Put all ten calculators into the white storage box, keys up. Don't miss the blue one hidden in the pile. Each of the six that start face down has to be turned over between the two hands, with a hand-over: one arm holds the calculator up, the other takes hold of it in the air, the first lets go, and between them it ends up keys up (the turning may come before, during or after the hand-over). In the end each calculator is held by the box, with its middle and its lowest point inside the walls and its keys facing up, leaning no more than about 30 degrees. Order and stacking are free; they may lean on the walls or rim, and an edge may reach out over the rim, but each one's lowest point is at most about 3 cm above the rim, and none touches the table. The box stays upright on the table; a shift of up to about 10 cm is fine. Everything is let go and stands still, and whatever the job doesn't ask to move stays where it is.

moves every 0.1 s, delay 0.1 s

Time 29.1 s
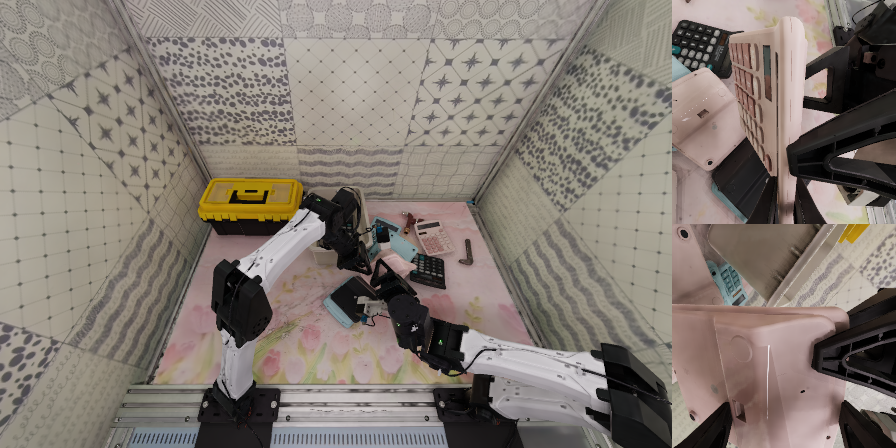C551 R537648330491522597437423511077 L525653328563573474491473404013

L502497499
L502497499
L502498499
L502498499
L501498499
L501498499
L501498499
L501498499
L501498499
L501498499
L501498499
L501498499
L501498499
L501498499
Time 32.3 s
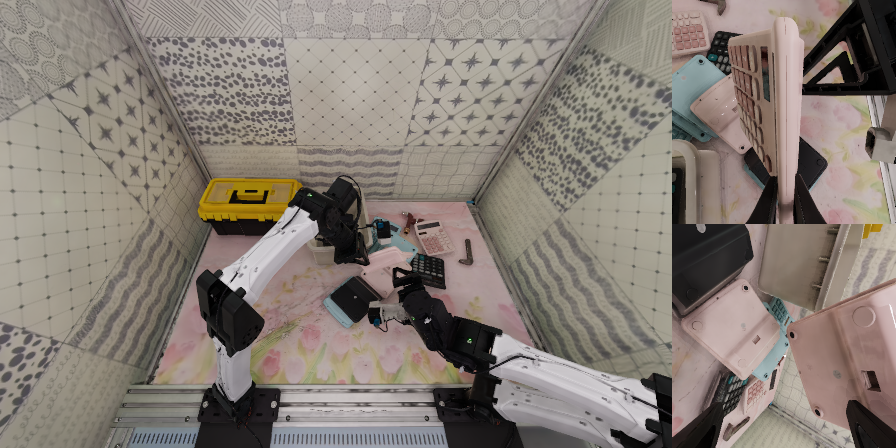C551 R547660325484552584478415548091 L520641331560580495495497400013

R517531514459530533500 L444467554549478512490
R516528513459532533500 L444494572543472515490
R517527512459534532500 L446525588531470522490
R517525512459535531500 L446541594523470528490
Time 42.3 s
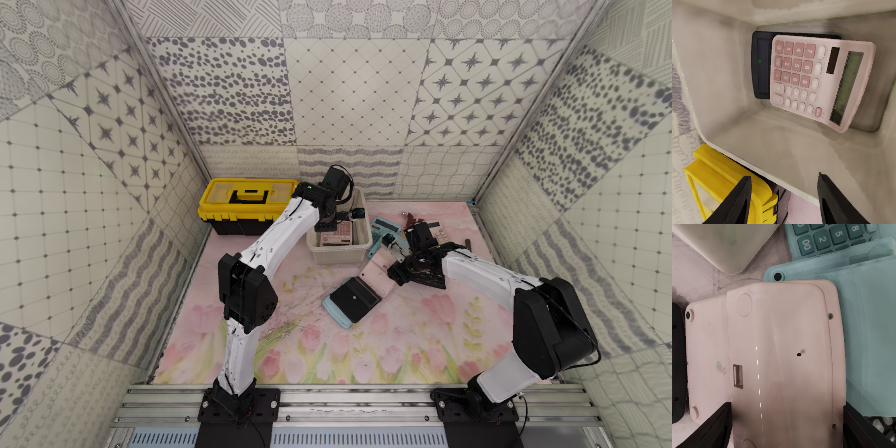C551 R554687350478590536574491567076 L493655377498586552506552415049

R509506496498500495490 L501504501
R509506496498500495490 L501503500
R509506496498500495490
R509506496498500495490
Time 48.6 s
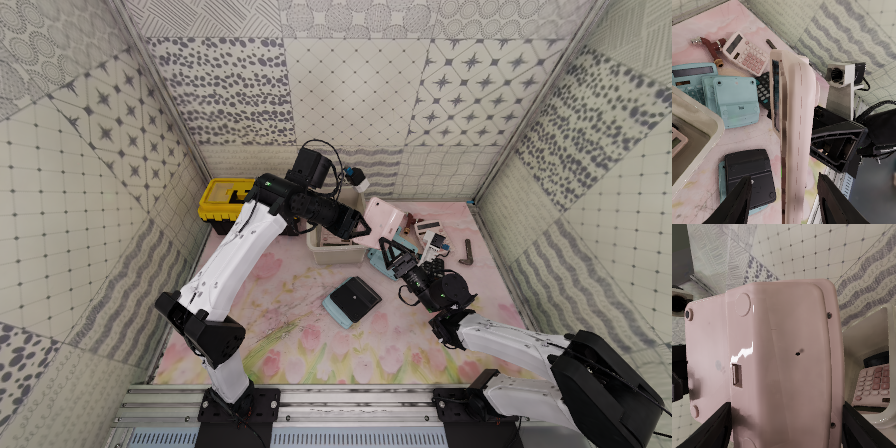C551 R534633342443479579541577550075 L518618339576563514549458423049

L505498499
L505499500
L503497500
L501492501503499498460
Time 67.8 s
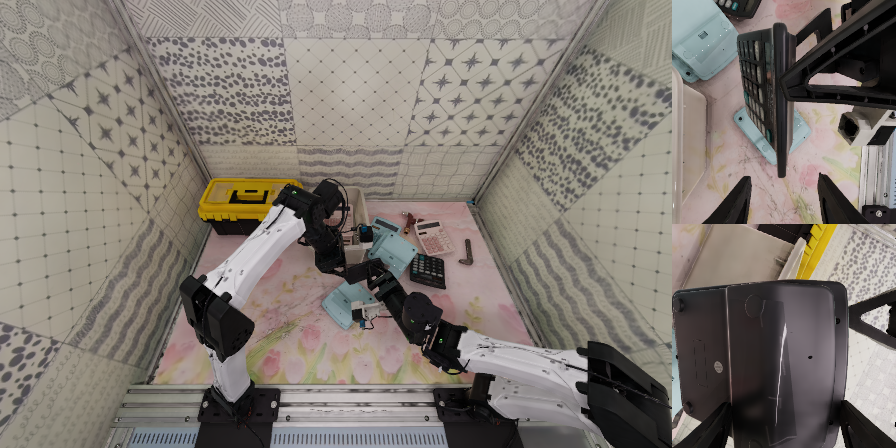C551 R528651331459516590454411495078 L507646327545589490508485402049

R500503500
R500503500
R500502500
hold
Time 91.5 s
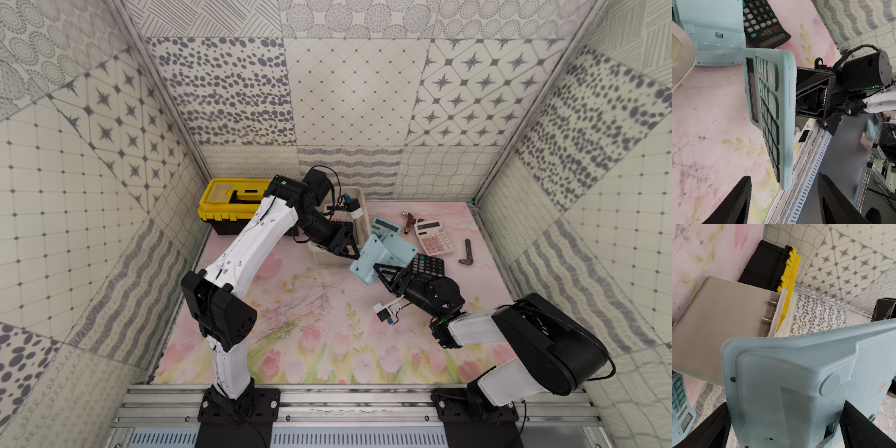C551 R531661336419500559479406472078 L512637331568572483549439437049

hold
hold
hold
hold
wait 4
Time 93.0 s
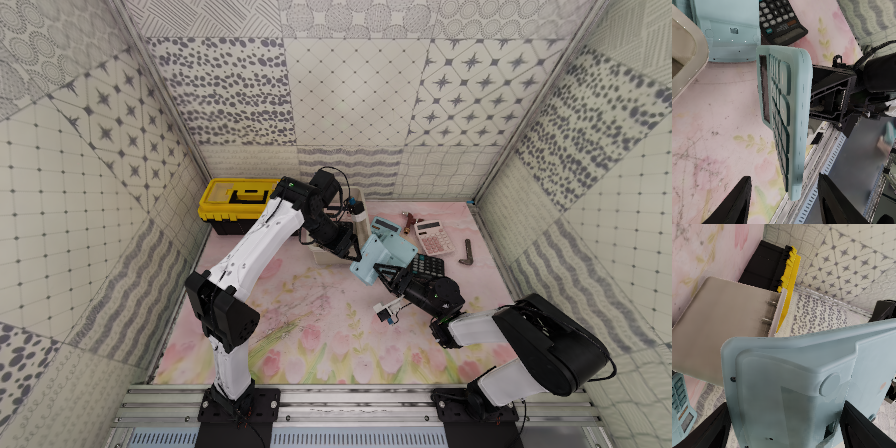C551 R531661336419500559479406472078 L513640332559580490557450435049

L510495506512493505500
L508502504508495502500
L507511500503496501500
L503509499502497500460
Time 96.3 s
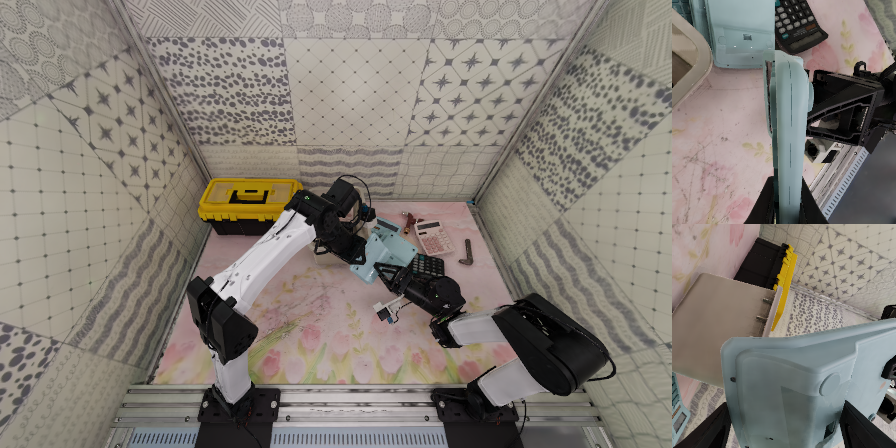C551 R531660336419498559480407470078 L519643331552585501564461434015

R500504499
R499504498499499499514
R499504498499499499514
R508508492497499498512
R516505486500499497500 L501503493497502502490
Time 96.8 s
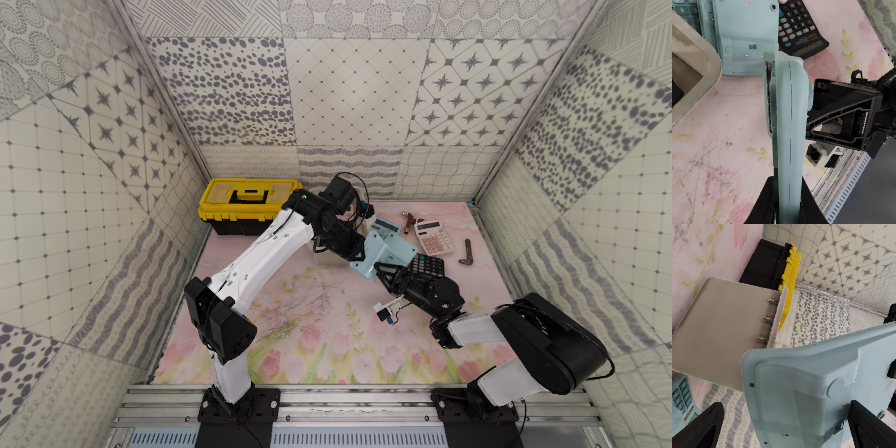C551 R532662336420501560481405476090 L518642333554584504564462433015

R531508482494506497494 L503505490497503502490
R541503481492512498494 L502506491497503503490
R544501489487521500487 L501506497504506505490
R546509499482527500490 L500504502512509507490
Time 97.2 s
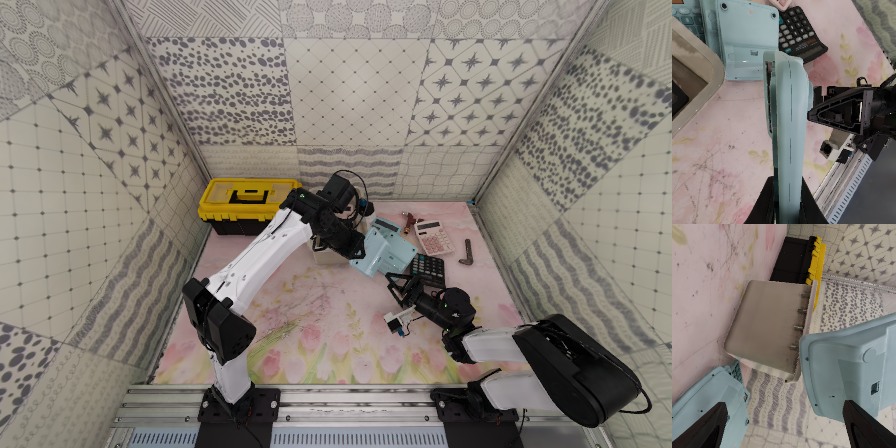C551 R541670331425514565477403494085 L518641334555583506563463432015

R543518507477532500487 L499490509525513509490
R543525509474534499492 L498475515536516511490
R543524508474536498487 L494455523546516511490
R541516508477536497490 L491442531552515511490
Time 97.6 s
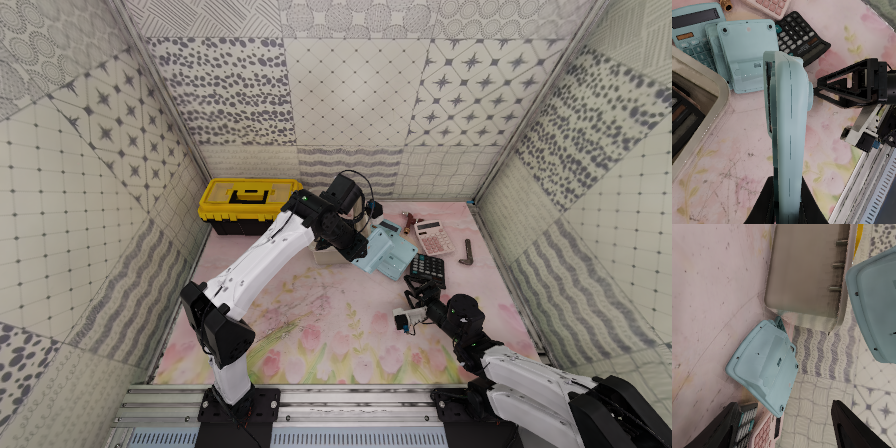C551 R556676331449531580483405526069 L519639334552585513556478420015

R540505506481536497485 L483450547554509515490
R540502502482537496490 L479461560554504518490
R540498497484537495491 L474488572548499523490
R538495495486537494495 L470509581543494527490
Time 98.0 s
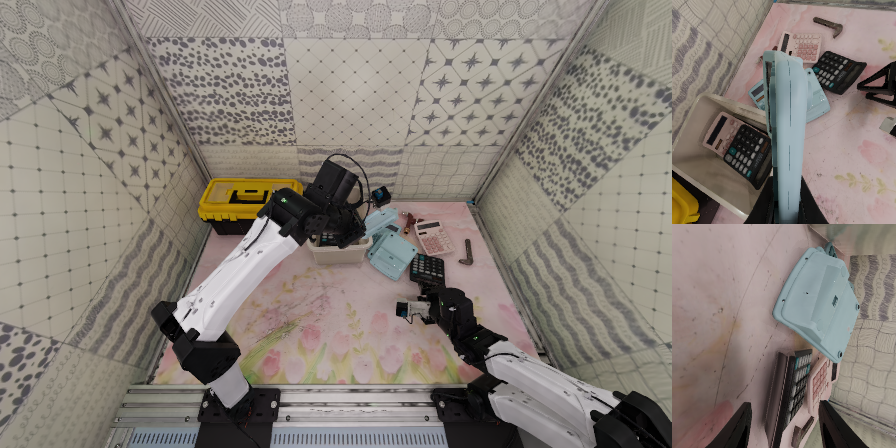C551 R569685331484557580497418558050 L517620342551572547542527413015

R533495502490534493500 L467526586537490531490
R527496509492531493500 L467531585534489532490
R514496519497521494500 L470533583531489533490
R502494527501511497500 L472541582528488534490
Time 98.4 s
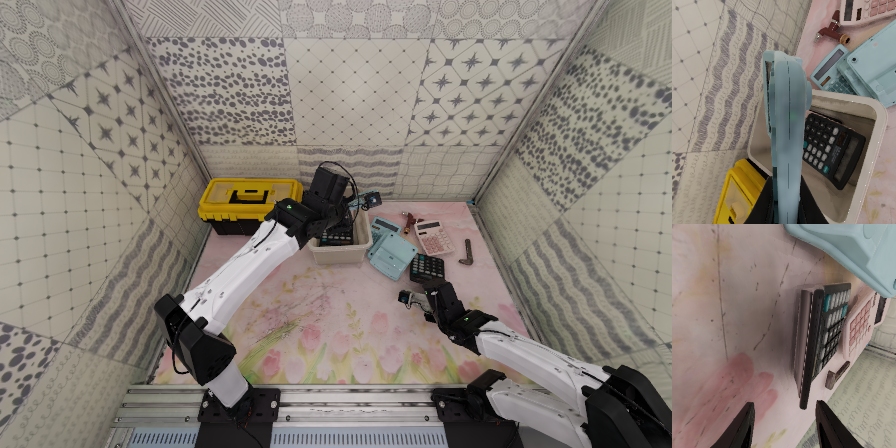C551 R581689328519572567516430570046 L507625362532561572530566431015

R495488525505503499500 L475552575523487534490
R492484522507498501500 L476558567519487532490
R490479520508496502500 L482556549512489524490
R489479520508495502500 L486552534506491517490
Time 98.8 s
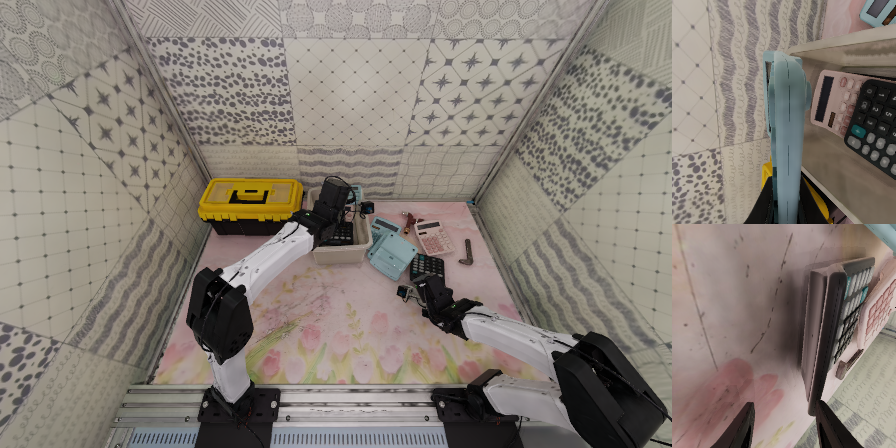C551 R584692330532574559522433571046 L501639383510550586509586449015

R489479520508495502500 L490533520504493509490
R489479520508495502500 L492519513503494505490
R490481517507495502500 L492513509503494502490
R493487512505495501500 L492515508502494502490
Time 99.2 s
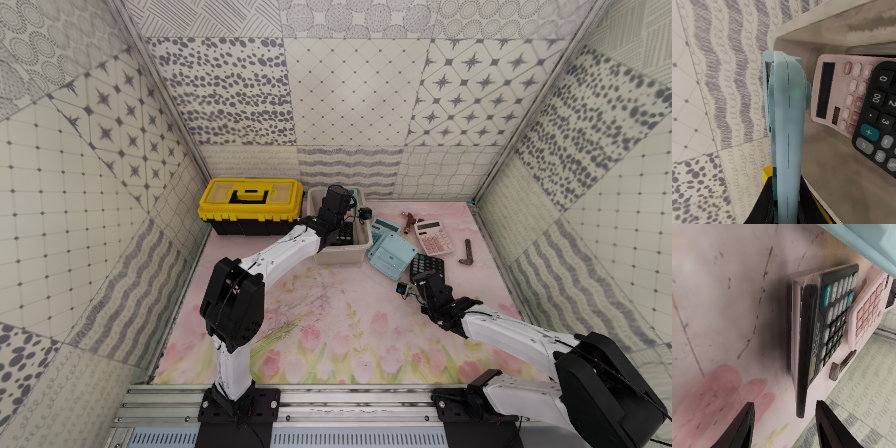C551 R582690333530572562522431569046 L499649389502547588499588453015

R496492506502496500500 L492517507501494502490
R497497503 L491519506500494502490
R497499501 L492519505499494502490
R498500500 L494516503498496502490
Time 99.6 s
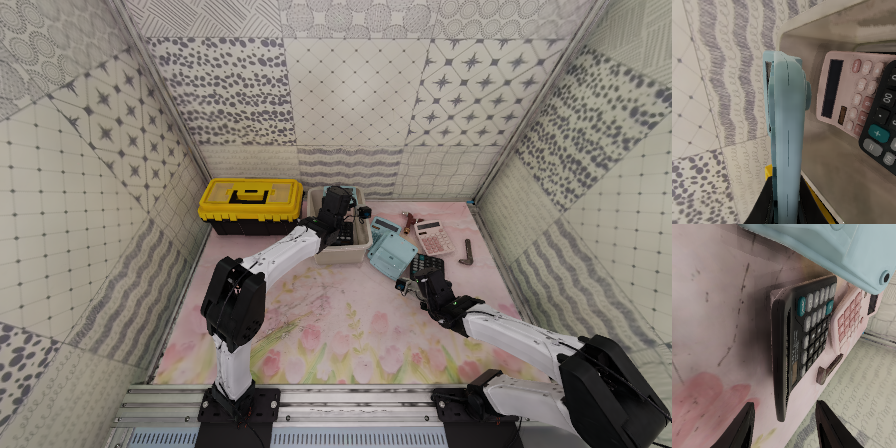C551 R582687335529570566520429567046 L498650390499545589499589455015

L497508501
hold
L500498500
L501498500
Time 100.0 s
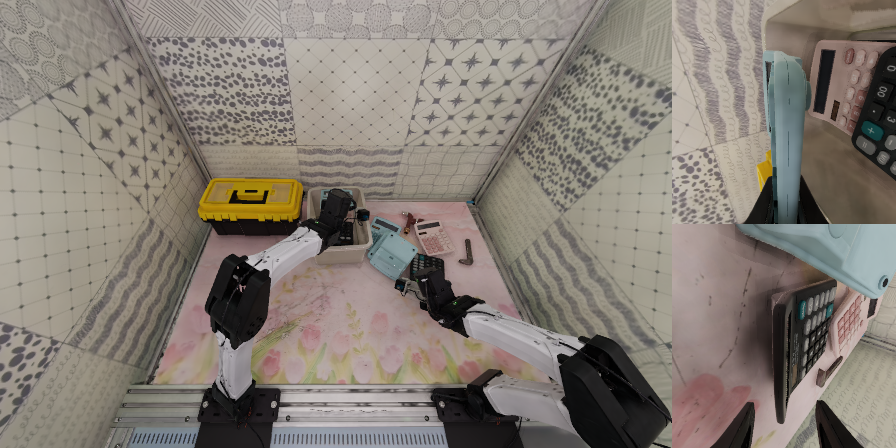C551 R581687335528570566519429568046 L497653391496546589499589454015

L501498500
L501498500
L501498500
L501498500
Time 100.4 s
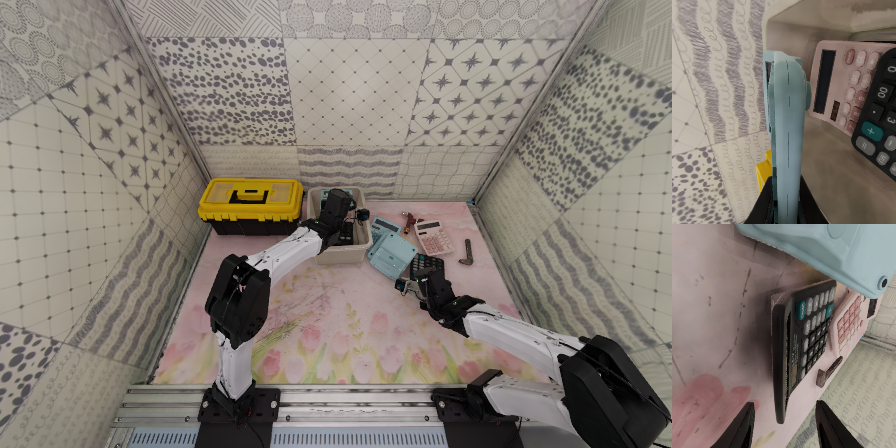C551 R581687335528570566519429568046 L497653391496546589499589454015

L501498500
L501498500
L501498500
L501498500
L501498500
L501498500
L501498500
L501498500
L501498500
R500504507500499502500 L500506504502500498490
R499508515500499503500 L500514509504499496490
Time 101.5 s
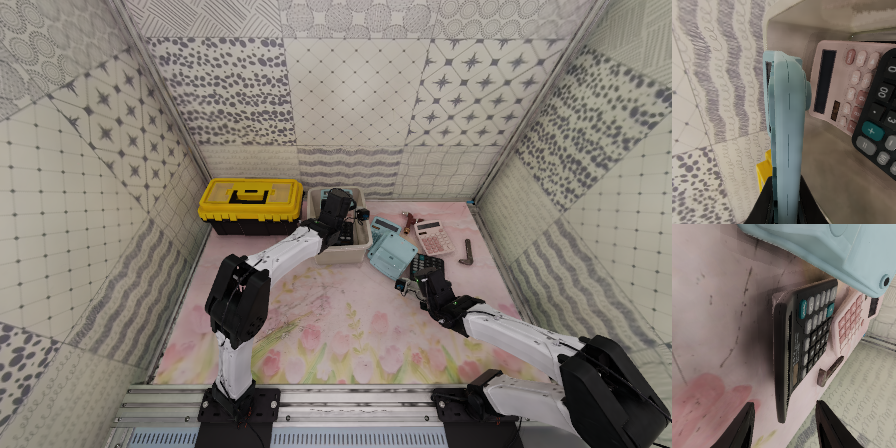C551 R581687335528570565520429568046 L497653391496546589499589454015

R501511519 L498529510503499496490
R500514519 L495546510501498497490
R499510514501497500500 L495547507
R499510510500497500500 L497543503498499500490
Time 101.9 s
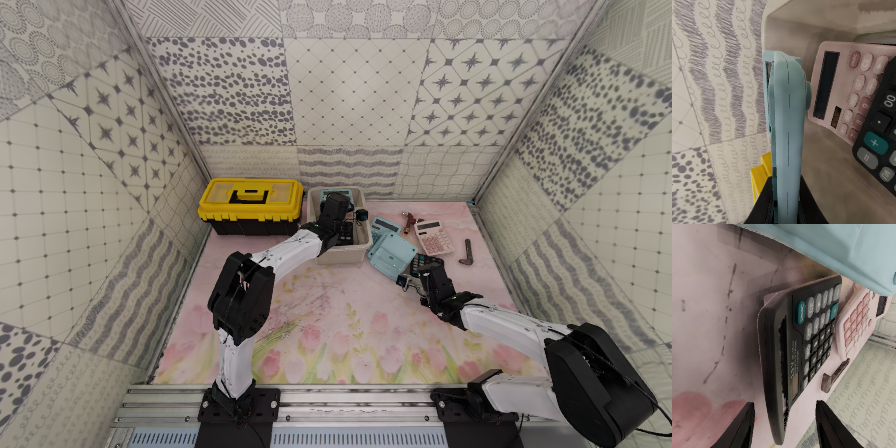C551 R583690339527572564523430568046 L496659394496544590503590456015

R500511507499498499500 L498534499498499500490
R501511505 L499521499
R499508503 L499515499
R498505502500497499465 L499513499500500500536
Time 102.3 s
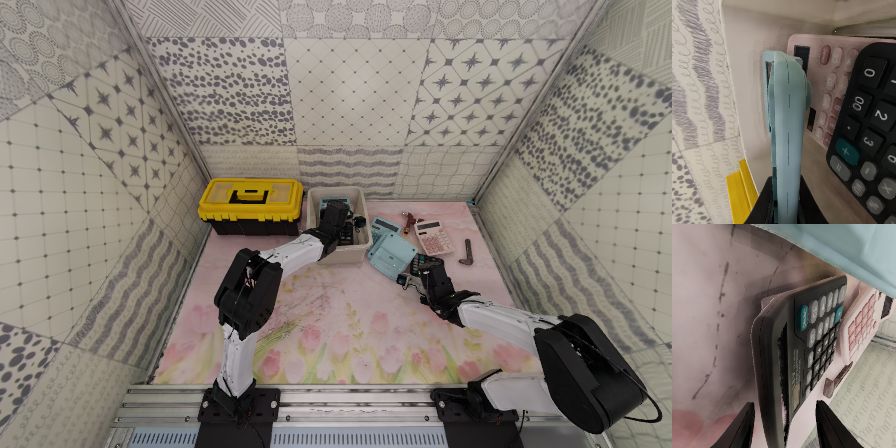C551 R584692341528572564523431568046 L495666394495546588502589454015

R498504502500497499465 L499512498500500500536
R498504501499498499482 L499514498499500501527
R498504501 L498516496
R498504501 L498515497
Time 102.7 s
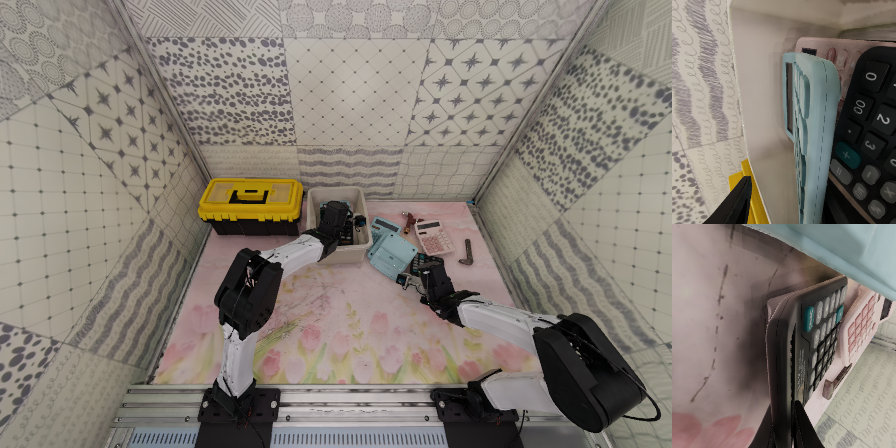C551 R584692341527572564523431568013 L495666394495545589504590456049

R499504500 L498512498
R499503500 L499508499
R499503498499499499495 L499506498498500501500
R500504497498499499495 L499506497497500501500
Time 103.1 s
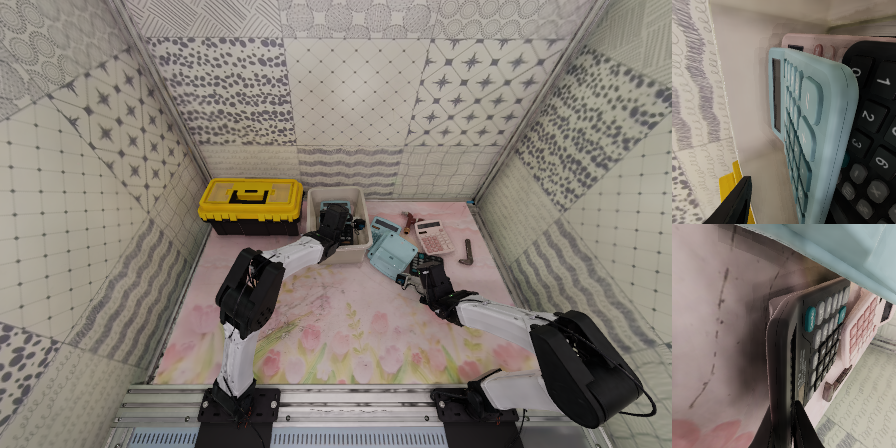C551 R583693341527572564522430568013 L495669394495546589503589454049

R505499489497499499487 L498508492492500501500
R511495482496499498487 L498512487487500501500
R516488474495498498488 L498513482483500501500
R521483469496499498490 L500508480481500500500
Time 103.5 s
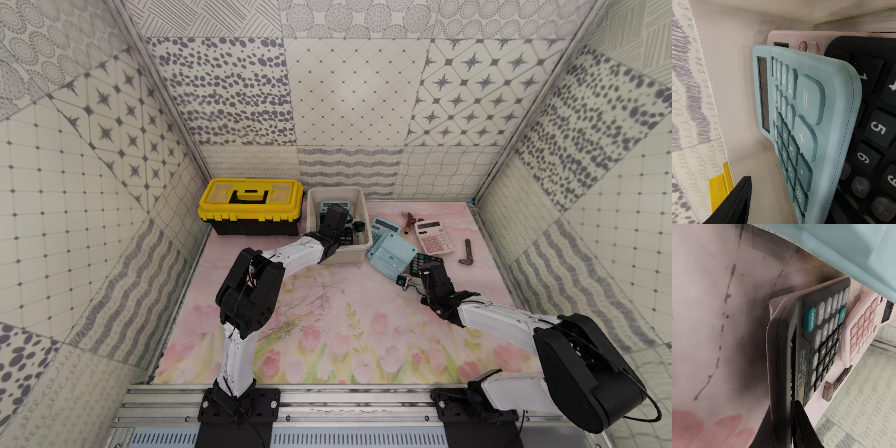C551 R584692340526573563521432570012 L494673392494552586502586449049

R520478475500501500490 L501502480481500499500
R517478480502502500490 L501501478481501499500
R511488486 L501500480482501499500
R507497490 L501500481483501499500
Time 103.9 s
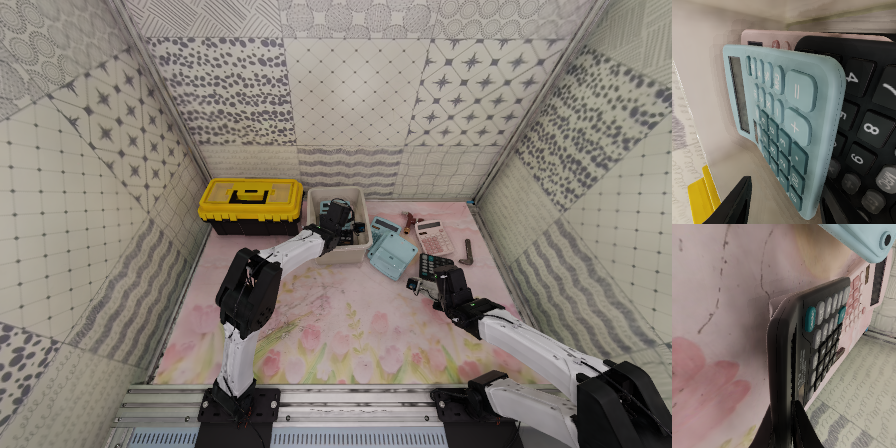C551 R589685334526572565521430568012 L495674388494564577503577436049

R505502492 L500491485488500500500
R504502494 L499487487491500501500
R504500495 L498484487493500502500
R504500496 L498480487494501502500
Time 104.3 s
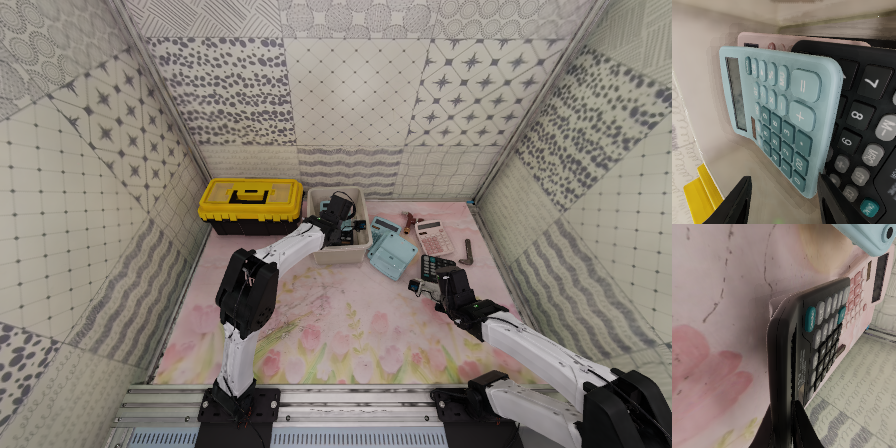C551 R590685333526572564520431570012 L495671386495570572505572431049

R503499497 L499478488496501501500
R502498499 L499478488497501501500
R501498500 L500478489
R502498500 L501475491
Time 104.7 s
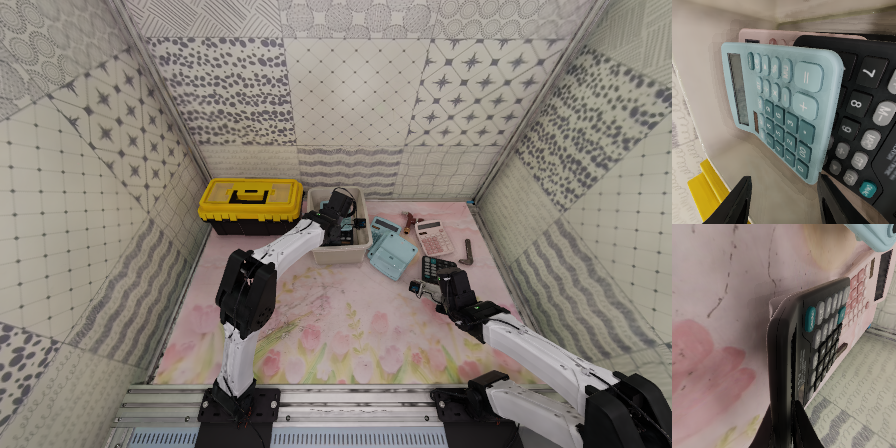C551 R590685332526573563521431570012 L494668385494572570504570429049

L501473493500501499500
L501474493
L501476493500501499500
L501475493
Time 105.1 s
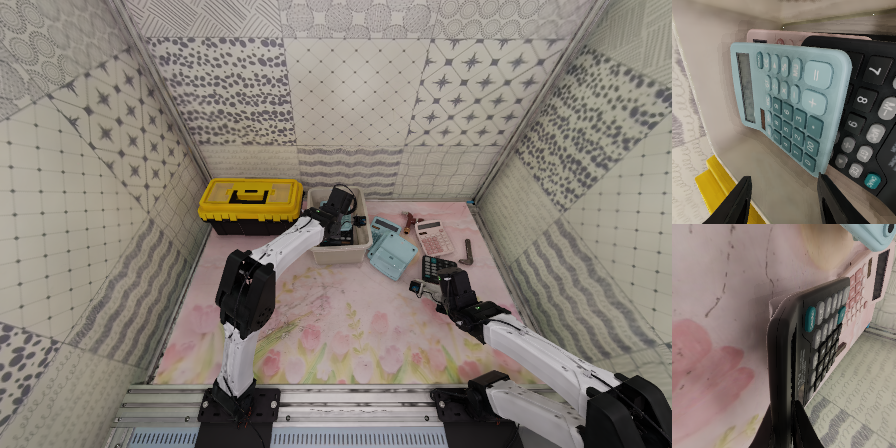C551 R590684332526572564521431569012 L495665385494572570504570429049

L501476493
L500480492
L500483492
L500483492
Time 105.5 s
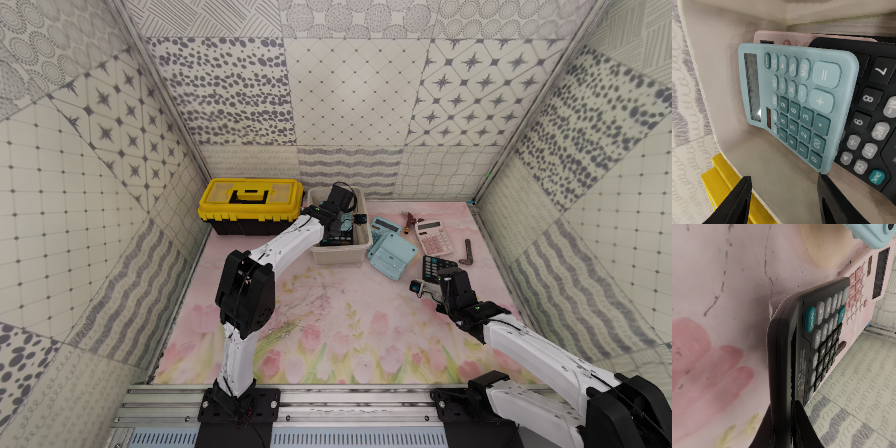C551 R591684332527572564521431569012 L495664386494571570504570429049

L501483492
L501483492
L501483493
L501486494
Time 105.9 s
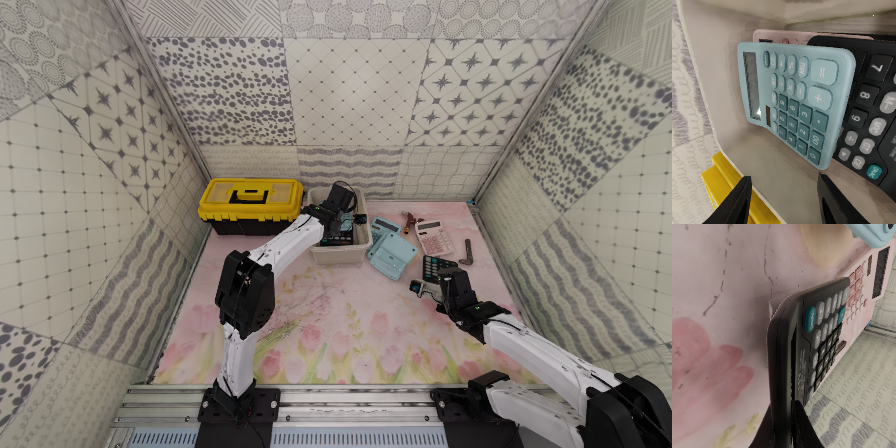C551 R591684332527572564521431569012 L495662385494572569504570428049

L501492497
hold
L500504500
L500504500
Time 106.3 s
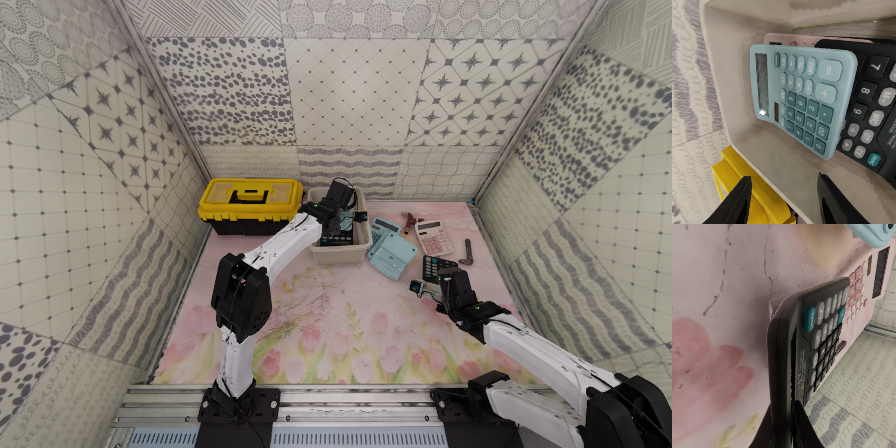C551 R591684332527572564521431569012 L495658384495571570505570429049

L500504501
L500504501
L500503501
L500503501
L500503501
L500503501
L500503501
L500503501
L500503501
L501503501
L501503501
L501503501
L500503501
R500494495498500501490 L499499497499501499500
R501488490495500501490 L498495493498501498500
R492465497498499505490 L493486485496502494500
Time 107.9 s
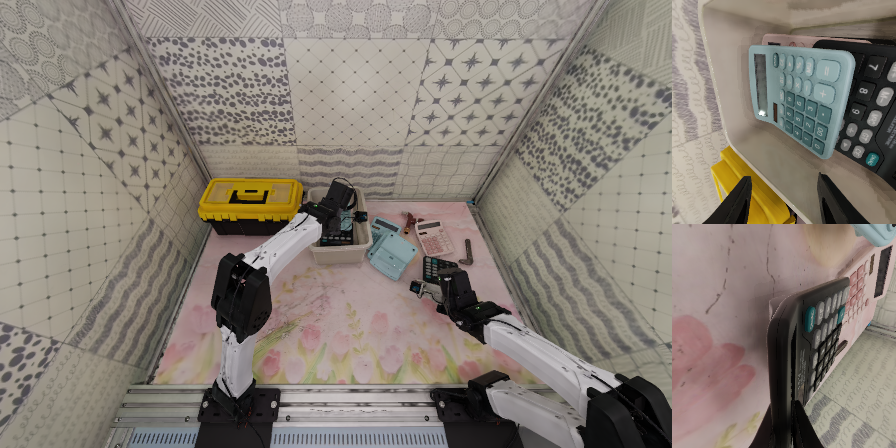C551 R591684331527572563521431570012 L495658384495571570504570429049

R481443508503498509490 L488477477495503491500
R463430523507494513490 L476470466494503486500
R452431529507491514490 L464464460493502482500
R441442530502485512490 L457467456493500480500
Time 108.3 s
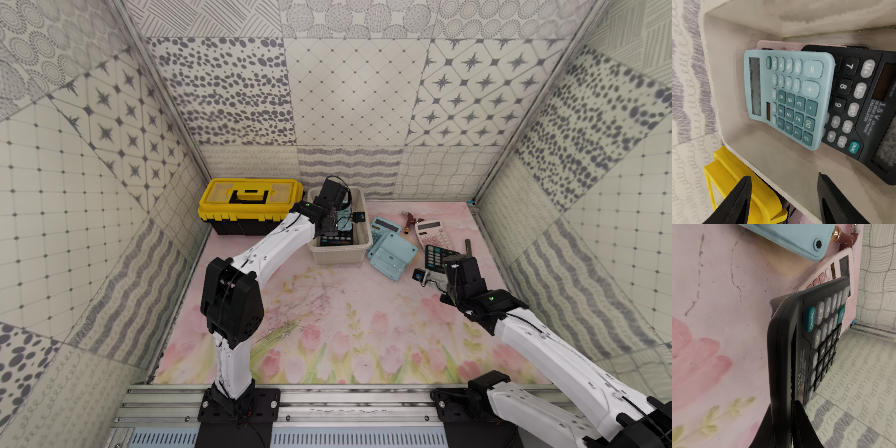C551 R589670333525572565525431568012 L494656380503574567506566426049

R436452531499483508490 L458473454493500480500
R432460529496481505490 L461482451492500481500
R429463528495479503490 L463486451492501481500
R427468528494479500490 L463486451493500481500
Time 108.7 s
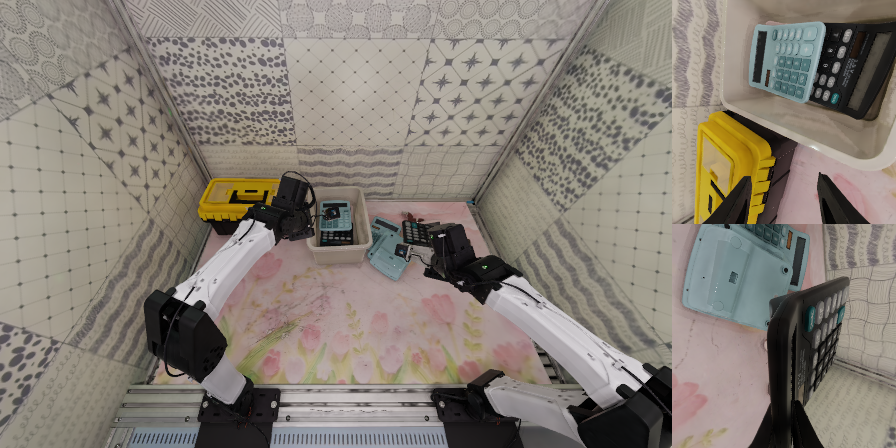C551 R568651346507571570520431569012 L477645366516576563522560423049

R426473528494478498490 L463485450493499481500
R425483527493479497490 L464484449495498482500
R425490526492480496490 L466485449496497482500
R426500525492482495490 L470488454496496484500
